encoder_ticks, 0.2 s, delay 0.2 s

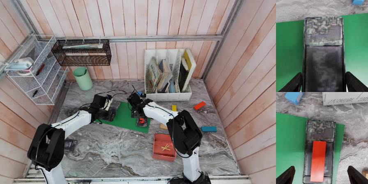R joints 32 114 83 -40 19 38, 404 -114 69, 43 -11 -90, -18 -98 3, 88. L joints -24 111 74 -20 0 1, 434 110 65, 49 -22 -84, -42 -91 -2, 75. Camera -77 -55 889, 63 -4 -78, -9 -100 -2
2416,3346,2993,1598,2261,2484,88,1772,3310,2889,1816,2047,2061,75

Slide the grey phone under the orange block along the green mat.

2421,3376,3023,1614,2291,2525,90,1770,3285,2879,1816,2062,2071,58
